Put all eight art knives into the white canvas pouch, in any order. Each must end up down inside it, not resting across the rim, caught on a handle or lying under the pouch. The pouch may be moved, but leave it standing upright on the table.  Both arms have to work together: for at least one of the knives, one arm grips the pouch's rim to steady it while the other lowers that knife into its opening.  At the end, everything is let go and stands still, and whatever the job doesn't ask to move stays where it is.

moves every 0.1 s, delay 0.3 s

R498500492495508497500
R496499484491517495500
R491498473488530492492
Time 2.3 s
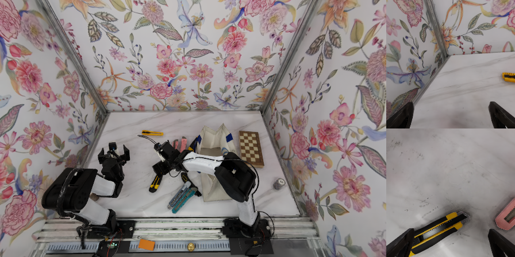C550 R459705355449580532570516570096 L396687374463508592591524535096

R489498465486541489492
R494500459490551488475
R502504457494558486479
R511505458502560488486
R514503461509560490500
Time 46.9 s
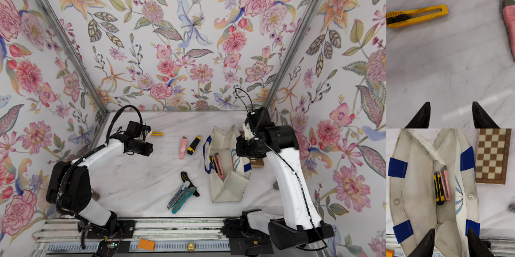C550 R559648343484589543597521492038 L449697374516590541594498466052

R502533522511483547500 L566505505511485499500
R487531515510486539500 L551502506511485498500
R485520513510491529500 L539500508511486497500
R487504509510495518500 L519499509508488498500
R492497506509498511500 L506498510506490499500
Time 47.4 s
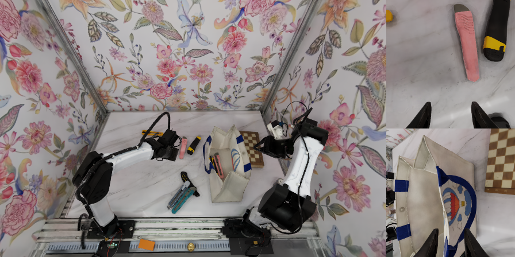C550 R568661350440569541576565502035 L478701370513587548596501472052

R496495504507500508500 L500497510505493500500
R497497503505501507500 L500498508504495500500
R497498502503502506500 L501498506503497500500
R497499502502502506500 L501499505502497501500
R498498501502501505500 L501500504
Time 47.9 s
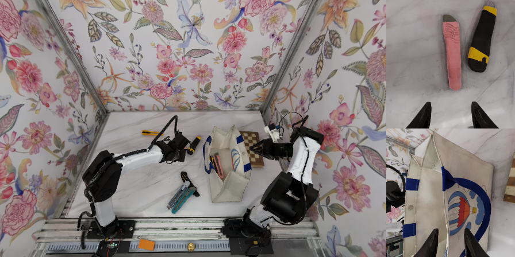C550 R566661352433561543570570509035 L481701372511584553598500480052

R499497501502501503500 L500500503
R499498500
hold
hold
hold
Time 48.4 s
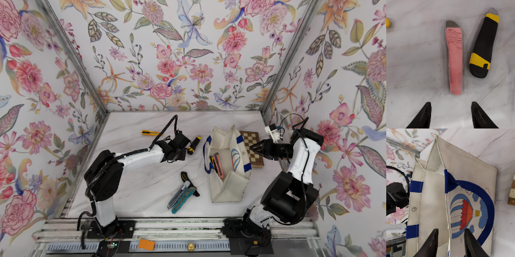C550 R565661353431557545567573510035 L481701373509583554598501483052

hold
hold
R490509499 L506516504500501500500
R481518498 L512530510
R475522499 L512539513
R476520503 L510538514
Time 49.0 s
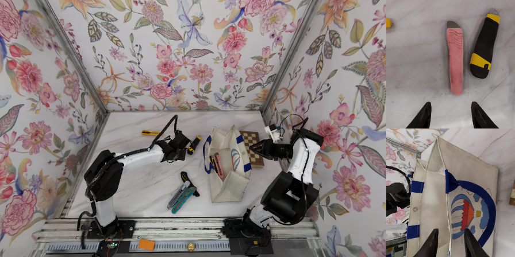C550 R564663352431557545567574510035 L481703374508584554598502483052

R488511507501502499465 L508526514502501497500
R497505508501503499465 L507521512503502497500
R502500508501502499486 L503514508502502497491
R501500505501501499495 L500509505501502498491
R500499504500501499495 L498505502500502499495
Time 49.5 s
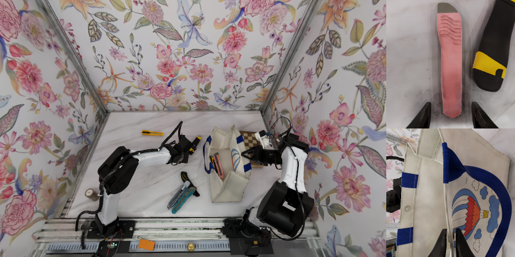C550 R556669350430557544566574510006 L485715377507584553598503483051

R500499504500501499495 L498505500
R501499503 L498506499
R501499502 L497506499
L497506498499501500460
L498505498499501500460
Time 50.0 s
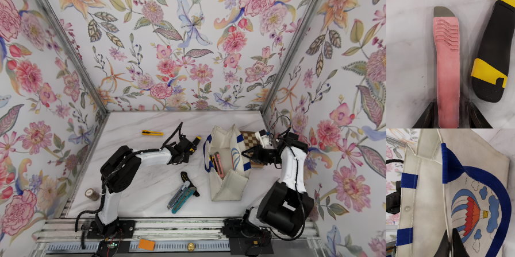C550 R557669352431557544567574509006 L485716379509583555598501482043

L499504498499501501476
L498503497499500501476
L498503497499500501476
L498503497
L498503497
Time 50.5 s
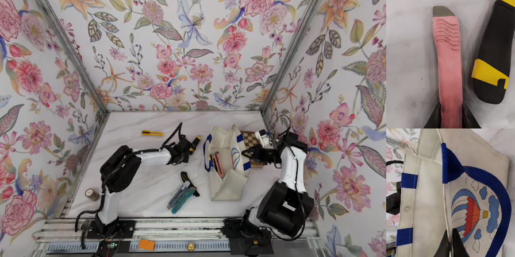C550 R557669352431557545567574508006 L485717379510583555598501481025

L498503497
L498503497
L498503497
L498503497
L498503497
L498503497
L498503497
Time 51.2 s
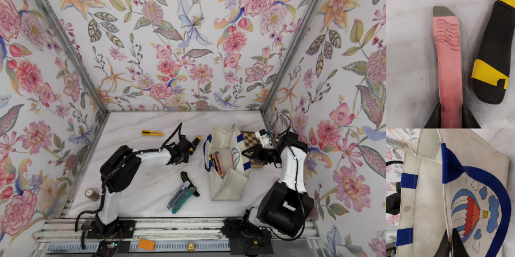C550 R557669352431557545567574508006 L485717379510582556598501481025

L498503497
R500486500 L498490497
R500471500 L498476497
R499457500 L491452496498501502490
R495451499500499505495 L486429498499502501490
R484462499498500508495 L479407503502503500490
R476475499496501509495 L474391509506504498490
R465488502496503509495 L469388508507505497490
R461490505498506508495 L465394504507505498490
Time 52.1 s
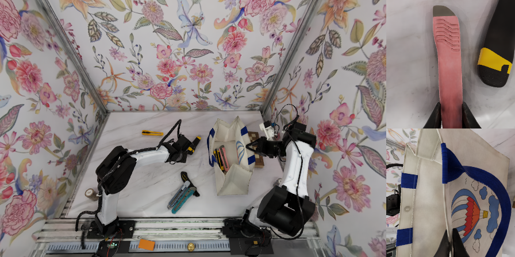C550 R559654354437561548573567511006 L480708376506587549598505480025

R456492510500509507495 L463399500507505499490
R454495516500511507495 L463402497507505499490
R450496523501513506495 L462401494508506498490
R447496529502516506495 L461399491509506497490
R445493533503518506495 L464402482509509497490
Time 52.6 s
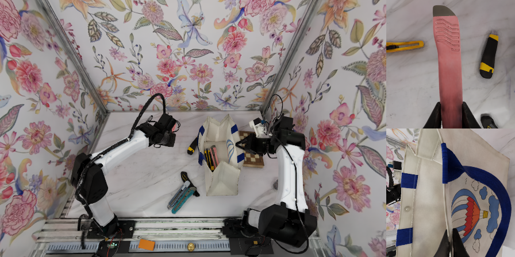C550 R542652352436562546572570506006 L466672379510584553597503477025

R444490537505520506495 L467405475508512497490
R443487540506521505495 L479426465502517498490
R442488543507522505495 L488445460498520499490
R442487544508522505495 L496469467497517500490
R442479544510522507495 L500486479497512501490
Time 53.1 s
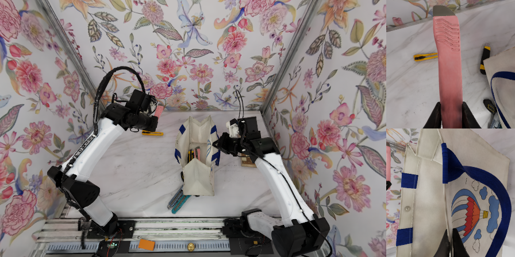C550 R514656356442566549573568495006 L452638375518580557595501468025

R444472543512521508495 L501493491499506500490
R445472541512520509495 L501490498502503499490
R448472538512519509495 L501484501506502497490
R451472536512517509495 L500481503507501497490
R457473532512516509495 L501482503507501497490
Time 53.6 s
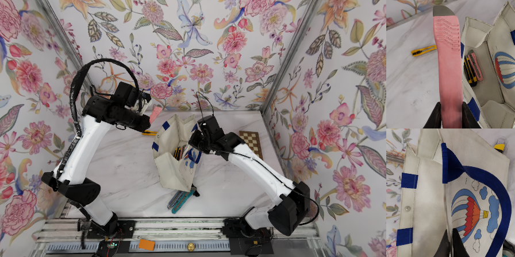C550 R491659364454569556574564482006 L451637367522586547590500457025

R461475530511514509495 L501484503507500497490
R475490524510511509495 L501491502504500498490
R486503520510509509495 L500494501503500499490
R494517517509507508495 L500495500
R495525515509505507495 L499496499
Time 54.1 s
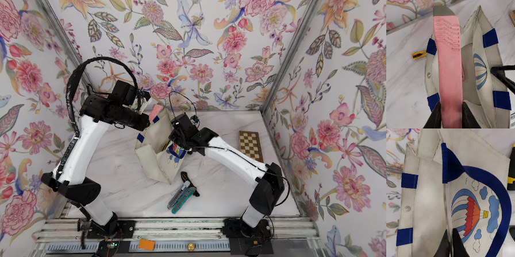C550 R477660370460567563572566476006 L451633368524583550590500456025

R494516514509504508494 L499497499
R496517510506503506494
R498512507504503503494
R500509506503502501494
R502508505502502500494
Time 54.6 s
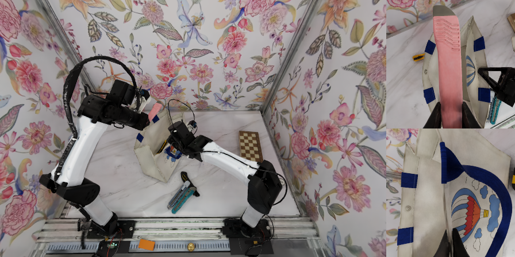C550 R475667372459561568567571477006 L451632368525582552590500456025

R502508505502502500494
R502508505
R502508504
R502507504
R502506503
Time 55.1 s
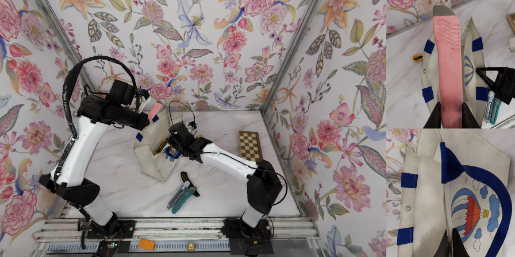C550 R474668373458559569565572478006 L451632368525582552590500456025

R503505502
R503504502
R503504501
R503504501
R503504501
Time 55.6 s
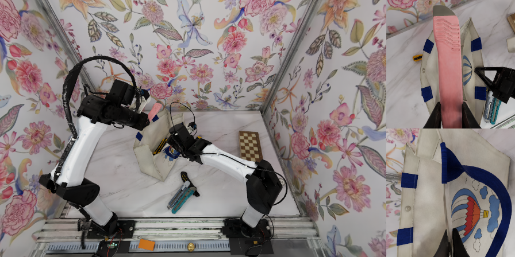C550 R474669373457558570564573479006 L451632368525582552590500456025

R502504501
R502504501
R502504501
R502504501
R502504500
R502503500
R501503500
R501503499
R501503499
R501503499
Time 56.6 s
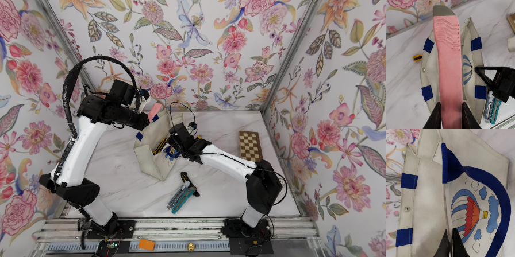C550 R475669374458558570565573479006 L451632368525582552590500456025

R501503499
R500503499
R500503499
R501503499
R500503499
R500503499 L501517503499499500490
R500503499 L502532505498498501490
R500503499 L502548507493498502490
R500503499 L504546510492498502490
R500503499 L505548512484498506490
R500503499 L504558513475498510490
R500502499 L505570511467498511490
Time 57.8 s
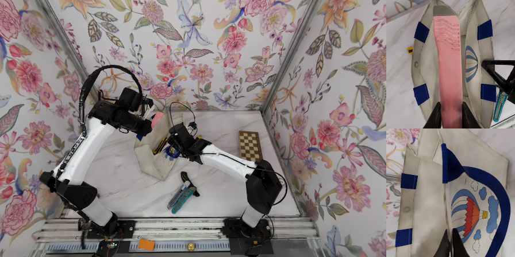C550 R475669374459558570565573479006 L451647368521588543590500456025

R500502499 L504575502465499509490
R500502499 L505568493468500503490
R500502499 L509560490472500497490
R500502499 L510548493480500494506
L511542497486500493500
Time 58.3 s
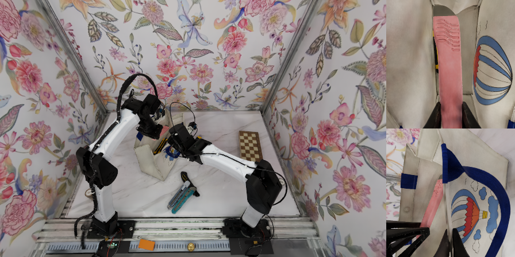C550 R475669374459558570565573479006 L455677376509599507590495457025

L510535498491500494500
L509532501494500494500
L506522500495500496500
L503514498496500497500
L501508496496500499524
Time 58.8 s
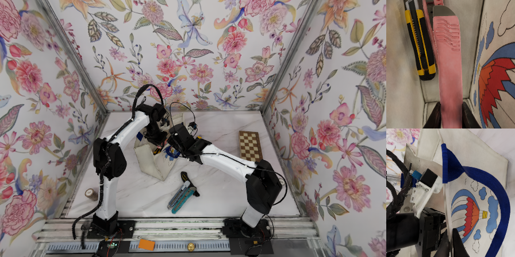C550 R475669374459558570565573479006 L459692377515599494590484459025

L500505494496500499524
L499505492495500500514
L498505492495500500500
L498505492495500500500
L498505494496500500500
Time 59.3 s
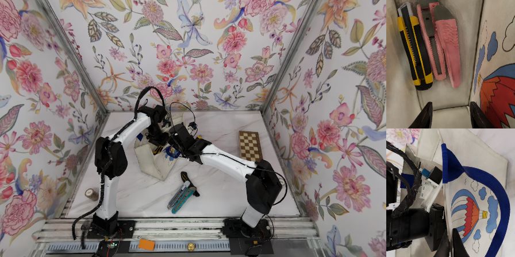C550 R475669374459558570565573479006 L460693378517598495589483458048

L498504494497500501500
L498502496
L499500497
hold
hold
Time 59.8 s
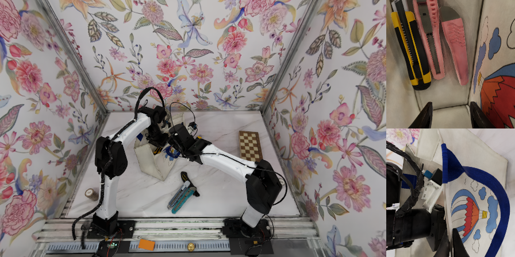C550 R475669374459558570565573478006 L459694377517598492589481459048

hold
hold
L497487498503499502500
L494475496505499503500
L488452493511499505500
L484429492518498506500
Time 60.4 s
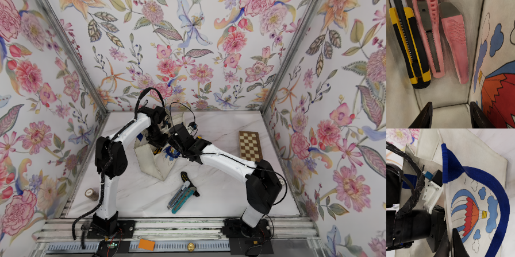C550 R475669374459558570565573478006 L459694376516598490589481459048

L484406493525498504500
L485395495529497502500
L488396499532497498500
L491402501532496495500
L495426479528494498500
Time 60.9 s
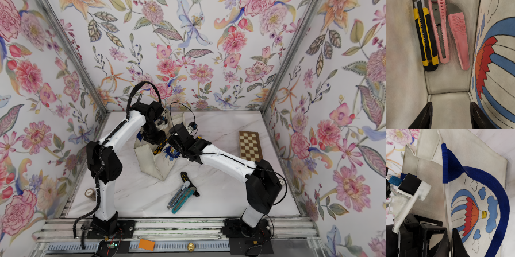C550 R475669374459558570565573478006 L455673373512599507590492457048

L499445459524492502500
L501472436519492503500
L501488433518491502500
L500506437515492498494
L504514444515494493494
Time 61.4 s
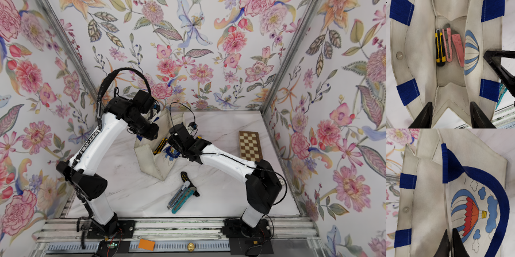C550 R475669374459558570565573478006 L455650359511594533589505456048

L511524452513497489493
L518530456512500486500
L526537464511502486500
L532542468509503486500
L535546474509502486500
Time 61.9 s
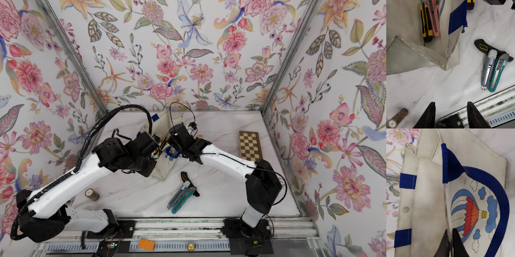C550 R475669374459558570565573478006 L455663327511592538586510450039

L537548476510501485500
L536545480510500483500
L536539483509499482500
L533525491508497481500
L532515495506496481500
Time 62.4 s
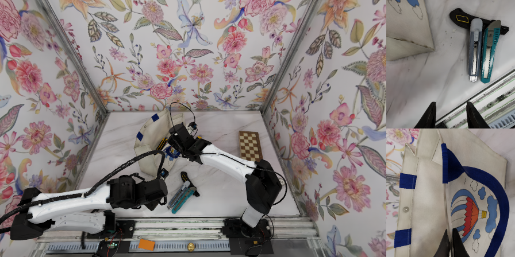C550 R475669374459558570565573478006 L463693308519590539578511438039

L526501501505496483500
L521493505505496486500
L516488507504496489500
L512489507504496491500
L509490506504496493500
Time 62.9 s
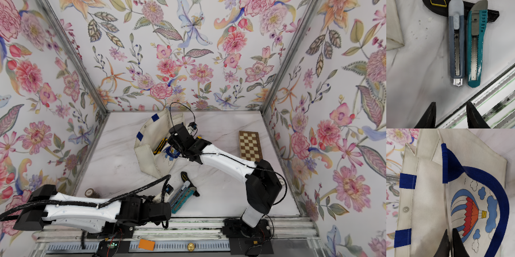C550 R475669374459558570565572478006 L468701304527587541578505437039

L508491506504497493500
L507492505503497495500
L505494503502498496500
L503495502501499497500
L502496501
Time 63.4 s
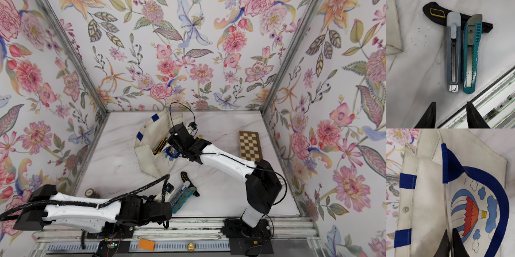C550 R475669374459558570565572478006 L470700305531584544580503440039

L501497500
hold
hold
hold
L502510505500502501500
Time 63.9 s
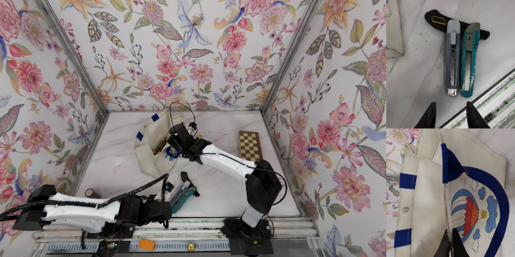C550 R475669374459558570565572478006 L471699306532583545580501441039

L504520510500503501500
L506530512500504501500
L507537511499505502500
L511533507499505500500
L513528504499504498500
L512521502499504498500
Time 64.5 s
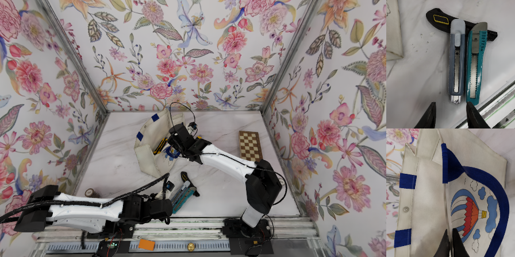C550 R475669374459558570565572478006 L471707310531583546580503441039

L510518502498503498500
L508517502498503499500
L505519502498503500500
L502516500498503501500
L502510499
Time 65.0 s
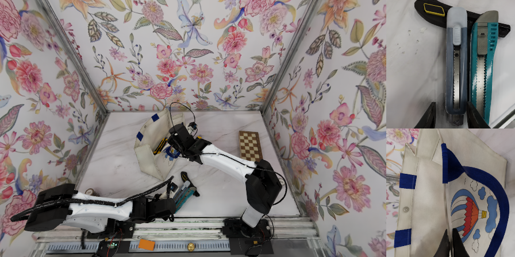C550 R475669374459558570565572478006 L474713311533582546580502439039

L503506498499502500461
L502506497499502501461
L501507496498502502473
L502507495498502502473
L501507496498501502473
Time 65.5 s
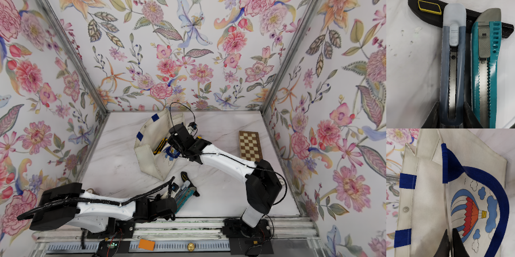C550 R475669374459558570565572478006 L475716312534582546579501439028

L501507496498502502490
L501507496498502502490
L501507496498502502490
L500507496498502502490
L500507496498502502490
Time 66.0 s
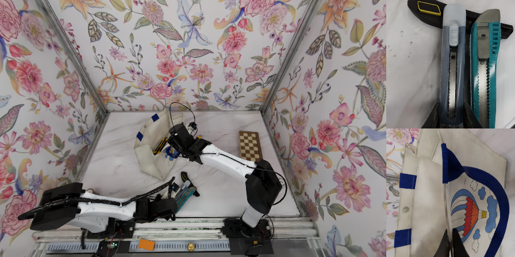C550 R475669374459558570565572478006 L475716312534582546579501439028

L500507496498502502490
L499507495498502502490
L498507495498501502490
L497506496497501503490
L497506496497501503490
L496506496497501503490
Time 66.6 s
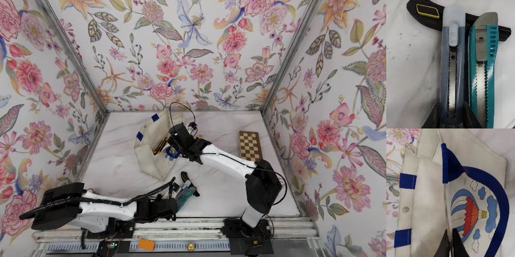C550 R475669374459558570565572478006 L476716312535581547579501439028

L495506496497501503490
L495506496497501503490
L495492496497501503490
L495479495497501503490
L490455493496504501490
L484435493495506499490
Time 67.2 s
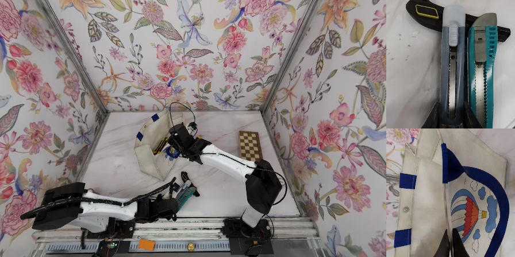C550 R475669374459558570565572478006 L477716312535581547579501439028

L476416497497507494490
L468410500498508492490
L456415501500507492490
L450420501502506493490
L449422504506503492490
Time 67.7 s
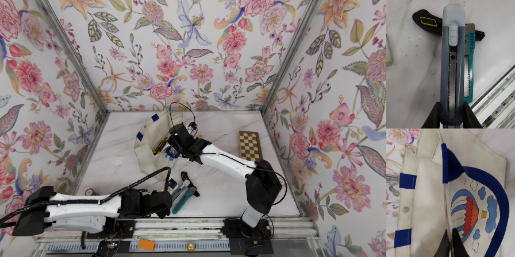C550 R475669374459558570565572478006 L470690309543583535573490433028

L450421508509500491490
L455421520514494492490
L460421530517489494490
L473431548516485501490
L483440562514482506490
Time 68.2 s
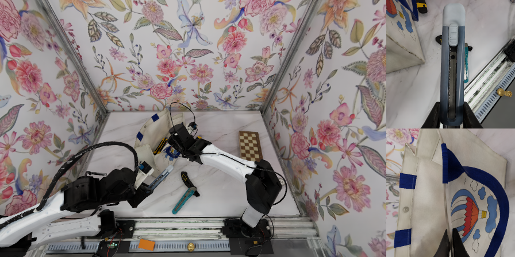C550 R475669374459558570565572478006 L453662312553576539573483434028

L495458577509484511490
L500471584506486513490
L501481584503489511490
L502484579503493509490
L501485567503496505490
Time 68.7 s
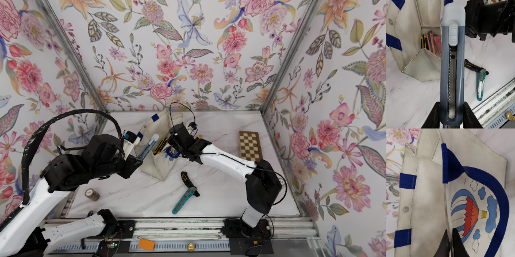C550 R475669374459558570565572478006 L449645337534578553588494452028

L502485556503499501490
L502495545499500501490
L503505539494500503490
L502524527485501507490
L499539518477501511490
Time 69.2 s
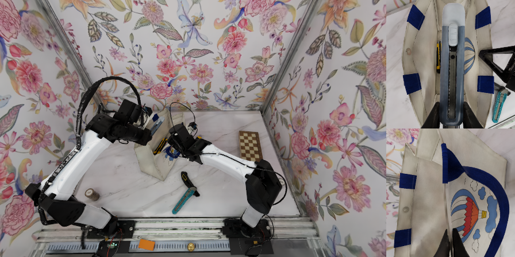C550 R475669374459558570565572478006 L452649364522586546591499459028

L498551508473501511490
L499555504472501510490
L502554501475502504490
L505550502479502499490
L506540504487501495507
